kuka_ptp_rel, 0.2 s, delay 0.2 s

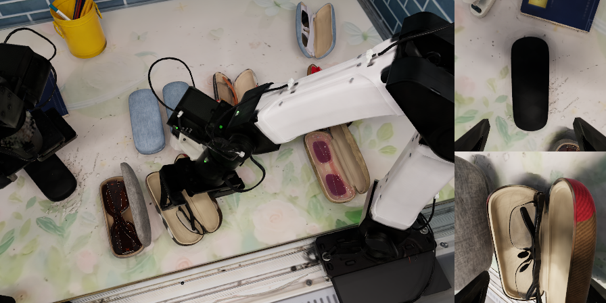R joints 53 91 45 -21 -18 44, 155 -10 46, -4 50 -86, 20 -84 -50, 89. L joints -23 84 56 -50 -15 -52, 276 231 99, 28 16 -94, 50 -87 0, 88. Camera -143 -11 694, 50 -12 -86, -25 -97 -1

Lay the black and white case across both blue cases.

R: PTP_REL {A1 0.88, A2 0.76, A3 0.96, A4 -0.06, A5 0.27, A6 0.82}
L: GRIP(88.8)
